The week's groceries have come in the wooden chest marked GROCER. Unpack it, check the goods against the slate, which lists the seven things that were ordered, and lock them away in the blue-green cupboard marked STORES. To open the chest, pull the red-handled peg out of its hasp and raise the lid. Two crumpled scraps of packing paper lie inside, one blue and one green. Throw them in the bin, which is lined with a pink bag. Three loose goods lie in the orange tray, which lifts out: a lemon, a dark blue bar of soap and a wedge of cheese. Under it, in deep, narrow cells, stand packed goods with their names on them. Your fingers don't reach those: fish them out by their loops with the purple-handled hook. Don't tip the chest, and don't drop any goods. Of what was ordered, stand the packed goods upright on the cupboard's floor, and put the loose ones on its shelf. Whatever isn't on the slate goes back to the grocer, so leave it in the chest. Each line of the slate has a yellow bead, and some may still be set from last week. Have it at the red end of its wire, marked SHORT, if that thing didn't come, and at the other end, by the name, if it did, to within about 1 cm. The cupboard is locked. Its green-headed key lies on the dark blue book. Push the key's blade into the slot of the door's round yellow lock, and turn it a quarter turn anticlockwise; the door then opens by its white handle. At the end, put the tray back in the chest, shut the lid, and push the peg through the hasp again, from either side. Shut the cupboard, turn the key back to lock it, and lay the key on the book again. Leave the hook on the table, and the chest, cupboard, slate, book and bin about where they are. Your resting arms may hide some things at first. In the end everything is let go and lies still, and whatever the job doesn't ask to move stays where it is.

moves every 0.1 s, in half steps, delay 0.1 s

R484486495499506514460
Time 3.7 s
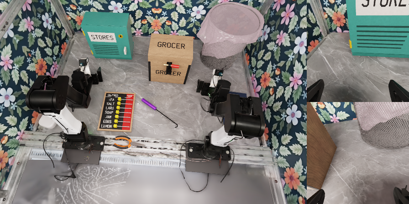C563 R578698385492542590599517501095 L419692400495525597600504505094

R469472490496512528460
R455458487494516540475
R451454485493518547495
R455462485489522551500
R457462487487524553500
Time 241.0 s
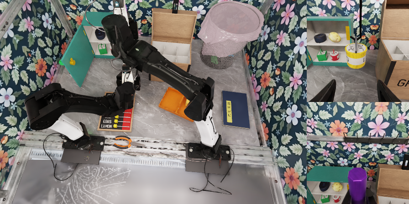C563 R479607397498508600600498502018 L477667378499509600600502501060

hold
hold
hold
hold
hold
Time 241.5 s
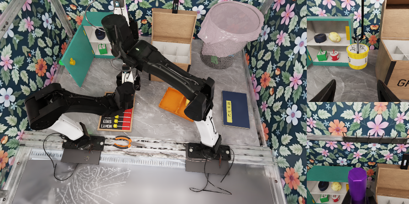C563 R479607397499508600600498501018 L477667378499509600600502501060

hold
L499500516500500500530
L496498532500500500530
L495500546500500500516
L493504553
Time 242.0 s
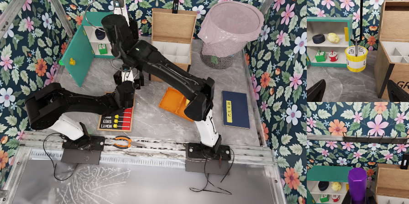C563 R479607397499508600600498501018 L477666381500509600600499500089

L497508552
L501508552
L502508536
L502508534
L500508532
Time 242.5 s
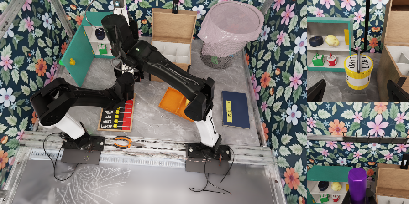C563 R479607397499508600600498501018 L477666389500509600600500500089

L496506536
L496506526
L497506520
L497506520
L495508524
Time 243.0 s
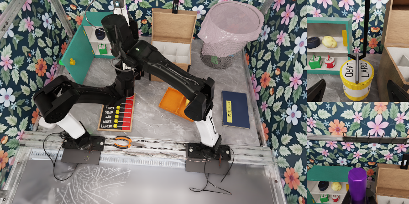C563 R479607397499508600600498501018 L477667393501510600600500499089

L496508526
L496508526
L495506520
L495506514
L495506510
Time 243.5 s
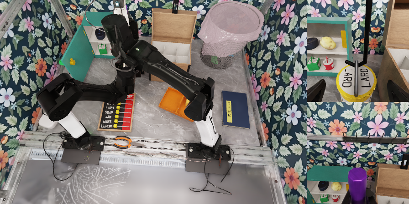C563 R479607397499508600600498501018 L478667397501510600600500499089

L494506508
L493506508
L493506508
L494504506
L498502504
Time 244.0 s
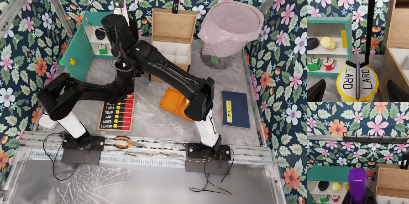C563 R479607397499508600600498501018 L477668398500510600600501500089

hold
hold
hold
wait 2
L498502500500500500495
L498500500500500500495
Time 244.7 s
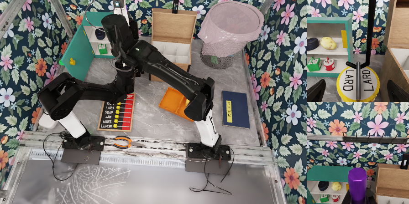C563 R479607397499508600600498501018 L477668398500510600600501500088

L500500500500500500490
L500502498500500500490
L500502498500500500490
L500502498500500500490
L500502498500500502490
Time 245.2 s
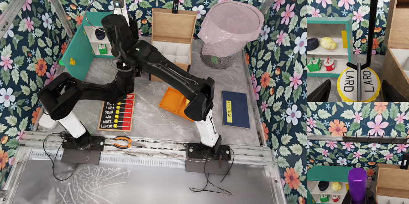C563 R479607397499508600600498501018 L477667398500509600600501500070

L500502498500500502490
L500504498498500502490
L500504498498500500490
L500504498498500500490
L500504498498500500490
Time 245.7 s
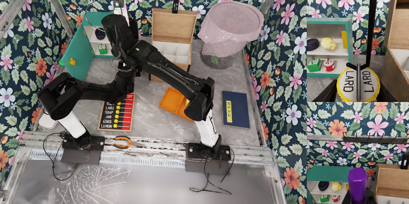C563 R479607397499508600600498501018 L477667398500509600600501500051

L500504500498500500490
L498504500498498500490
L498504500498498500490
L500502500500500500495
L498502500500498500495
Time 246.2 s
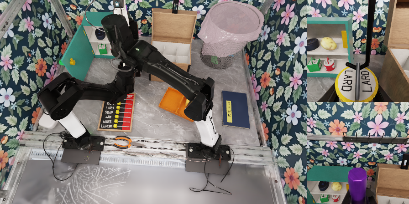C563 R479607397499508600600498502018 L477667398500510600600501500046

L498502500500500500495
L498500500500500500505
L498502500
hold
R500506498
R500512498
R500516498
R500522498
R504520498
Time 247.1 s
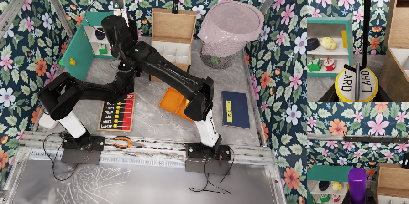C563 R478609398499508600600498502018 L477668398500510600600501500046

R508514496
R510500493
R511492491 L500492500
R513488491 L502488500
R513486491 L502490500
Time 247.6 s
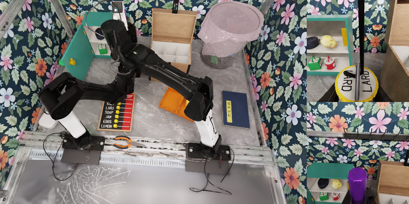C563 R477612398499509600600497502018 L477669398500511599600503500046

R513486491502502496490 L502490500
R512486493501500490490 L500490500
R512488493501500486490 L500492500
R510492495501500482490 L500494500
R510494495501500480490 L500494500
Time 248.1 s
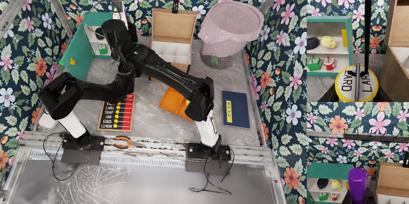C563 R478611398498508600600493502018 L477668398500510599600502500046

R510494495501500480490 L500496500
R510494495499500484490 L500496500
R510492495499502490490 L500496500
R510492495500502492490 L500496500
R510492495500502494490 L500496500
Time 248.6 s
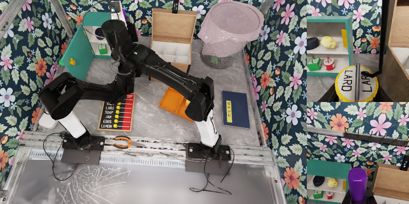C563 R477612398498508600599487503018 L477668398500510600600502500046

R510492495
R510492495 L500496500
R510492497
R510492497
R506494498
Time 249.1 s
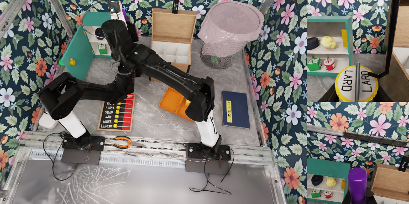C563 R478611397499509600599484502018 L477668398500510600600502500046

R504496500
hold
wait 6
L500526500
L500554500
L500580502
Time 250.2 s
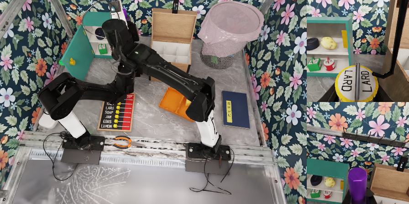C563 R479610397499508600599484502018 L477667398500508600600499500046

L496610502496500504500
L483606517
L470586534500504500500
L470556536
R504522492490496497490 L467544542502508500500
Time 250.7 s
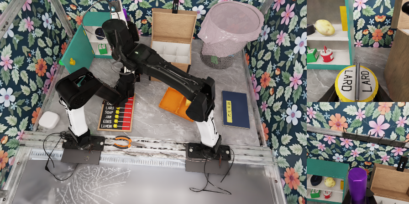C563 R479610397499508600599484502018 L473685403499511599600501501046

R507546482479490491490 L467538550502512500500
R509560475473488490490 L465540554500512502500
R510576469467486488490 L462542560500514504500
R508592469463484486490 L470536564500516502500
R504600470461484484490 L476532562502518502500
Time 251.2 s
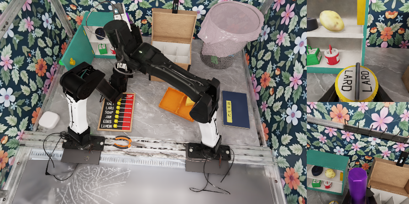C563 R482615393495520598598481509018 L463690414502511599600500498046

R504608468459484482490 L474534564502516502500
R506608468459484482490 L474538564500518502500
R508602467461486484490 L476538560500518502500
R512604463459486482490 L488528539500514502500
R516608461455486483490 L503522516500512502500
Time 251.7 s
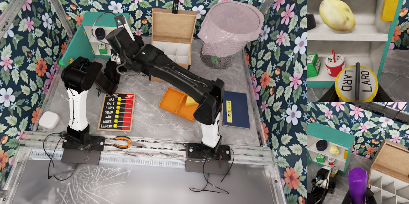C563 R482629388489540591594475523018 L454694427506510599600499494046

R516594467461488484490 L512518501500510502500
R520600465459488482490 L512518497500508502500
R522606463457486483490 L508518498
R520592467463490484490 L506518500
R524596466459490482490 L502516500
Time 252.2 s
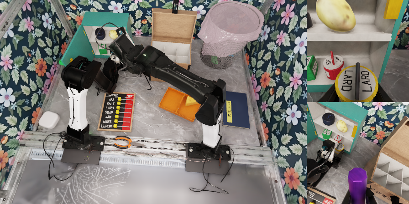C563 R484643382485560579589473537018 L456695427510510599600499490046

R524600462457488483490 L502508500
R522592467461490484490
R526602462459488480490
R526604458457488481490
R524594462461488482490
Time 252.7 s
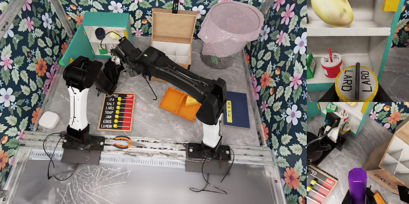C563 R486655377484575565584476548018 L456696427511510599599500489046

R526600458459488478490
R527606456454484477490
R526600460461486478490
R528614458454484475490
R529624454452484471490
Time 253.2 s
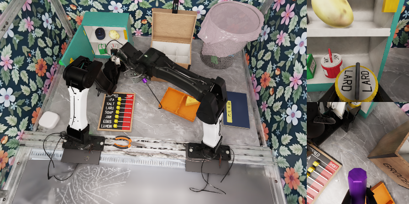C563 R489665371485586549579481558018 L456696427511510599599500489046

R526612458456486475490
R529626452452484471490
R533632448448482469490
R531618454454486471490
R535624448450484469490
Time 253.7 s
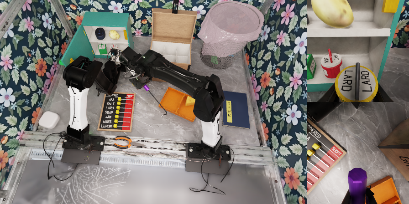C563 R490678367488594531572487568018 L456696427511510599599500489046

R539626442446482469490
R539612446452486471490
R543618443450486471490
R543620443450486471490
R543616443452486473490
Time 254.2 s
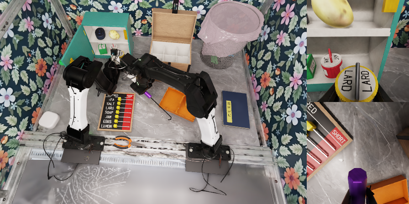C563 R492691362494599514566493575018 L456696427511510599599500489046

R543612447458490474490
R541600451465492478490
R534578460473494482490
R530574468477496483490
R530574470477498483490
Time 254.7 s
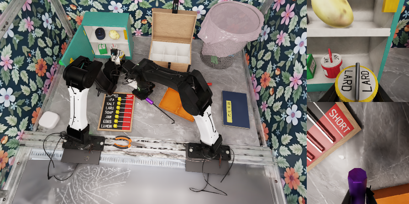C563 R493701360499600504562497579018 L456696427511510599599500489046

R532578468477498483490
R534572466477500483490
R536568466479500483490
R534564468479500483490
R536566468479500483490
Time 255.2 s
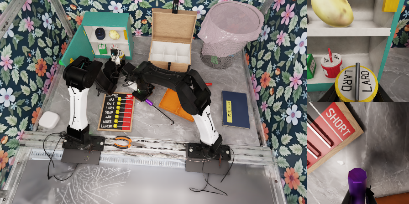C563 R493705359499600504562498579018 L456696427511510599599500489046

R534568468479500483490
R538570466479500481490
R538566466479500481490
R538560466477500481490
R538554466479500483490
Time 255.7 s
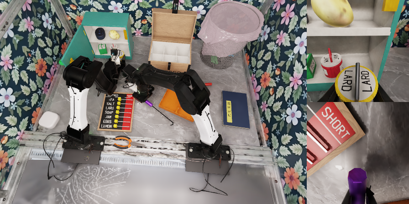C563 R493708360498600504562498579018 L456696427511510599599500489046

R538550466479500483490
R538550466479500483490
R538546466479500483490
R534542470481500483490
R527530476485500487490
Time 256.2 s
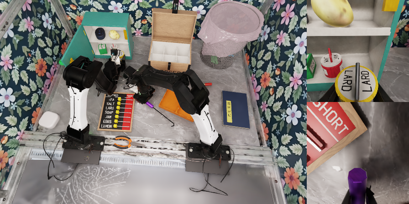C563 R495713358503600499562500579018 L456696427511510599599500489046

R513514485492500494490
R509506489494500496490
R509506489494500496490
R509506489496500496490
R507506492
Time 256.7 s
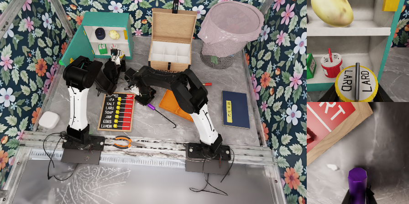C563 R496714356504600496562501579018 L456696427511510599599500489046

R506506496
R506506496
R506506496
R504504496
R506504496
R506506496
R506504496
R504504496
R506504496
R506504496
R506506496498500496527
R506504496498500496527
R504504498500500498522
R500500500
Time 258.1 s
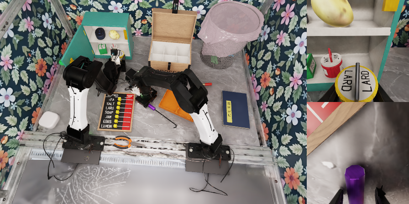C563 R498715356505600494562501578043 L456696427511510599599500489046

R500500500500500500500
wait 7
R500478500
R500456500
R500436500
R489416509504500506500
R491410513517512511500
R502414508527524514500
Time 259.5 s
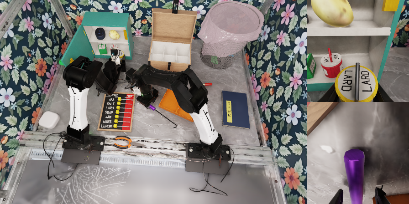C563 R500711354510599490563501578043 L456696427511510599599500489046

R516420503535536516500 L501500510
R518426507543542517500 L503500522
R509434515549546521500 L506502530
R505440520553548521500 L508506532
R503442524553550521500 L506510530496498502500
